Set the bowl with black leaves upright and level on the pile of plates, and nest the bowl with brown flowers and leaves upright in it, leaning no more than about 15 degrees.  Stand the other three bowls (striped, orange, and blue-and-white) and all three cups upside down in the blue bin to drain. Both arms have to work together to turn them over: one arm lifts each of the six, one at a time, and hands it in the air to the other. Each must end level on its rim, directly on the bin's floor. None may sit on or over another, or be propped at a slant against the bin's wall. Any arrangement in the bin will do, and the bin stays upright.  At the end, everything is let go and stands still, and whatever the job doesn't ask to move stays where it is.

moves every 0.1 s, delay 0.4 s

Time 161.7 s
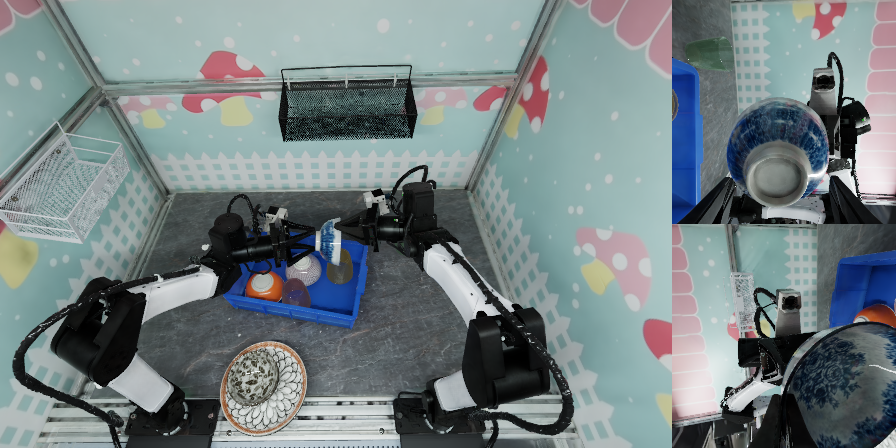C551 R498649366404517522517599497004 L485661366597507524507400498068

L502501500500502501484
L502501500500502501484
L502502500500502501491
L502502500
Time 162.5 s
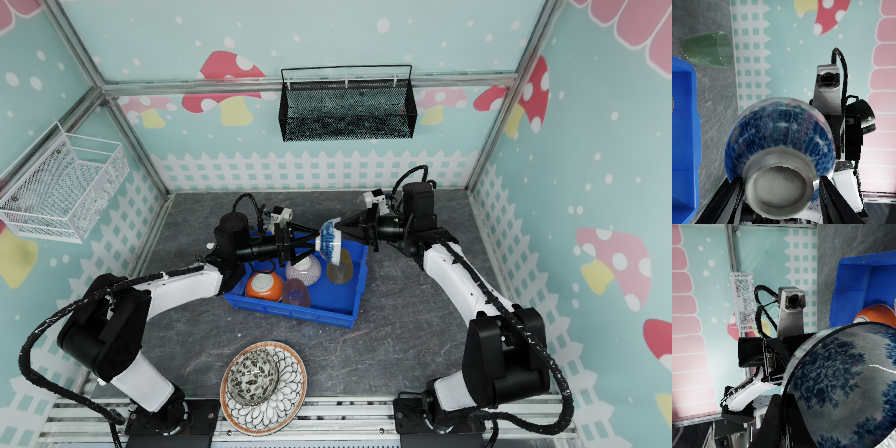C551 R498649366404517522517599497004 L488661366598507521507400498052

L500501500500500500486
L500501500500500500486
L500501500500500500486
hold
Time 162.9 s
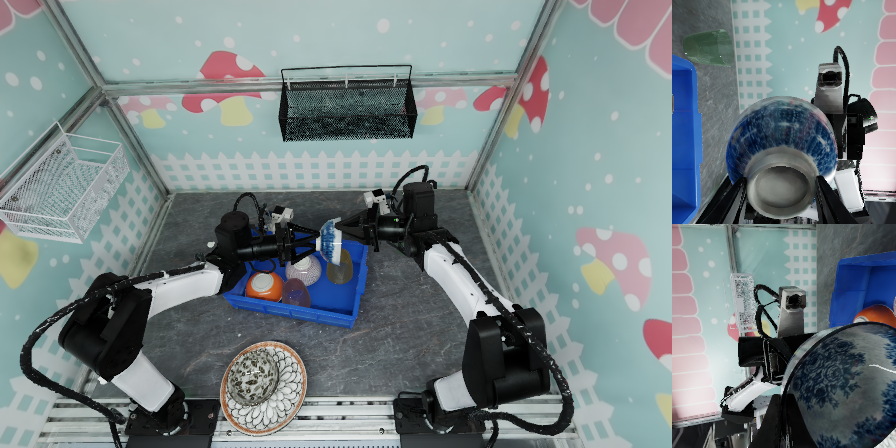C551 R498649366404517522517598497004 L488661366598508520508400498047

hold
hold
hold
L500501500500500500522
L500501499500500500522
L500501500500500500516
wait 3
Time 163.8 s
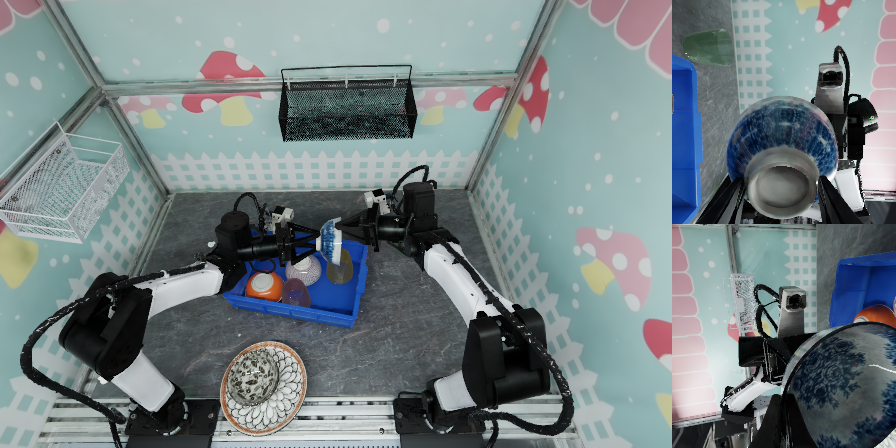C551 R498649366404517522517598497004 L488662366598508520508400499059

L495498500
L492498500
L489498500
L488498499
L486498499
L485497498
L487495497
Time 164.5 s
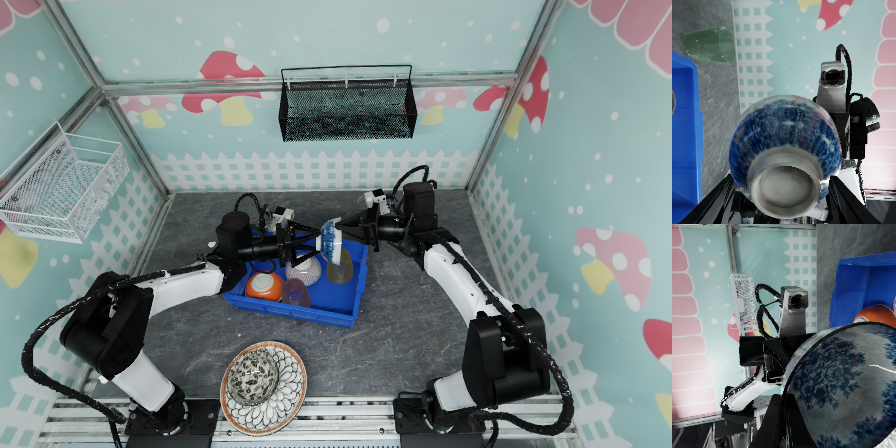C551 R498649366404517522517598497004 L488662366598508519508400499067

L490493497
L492493496
L494495496
L494495497
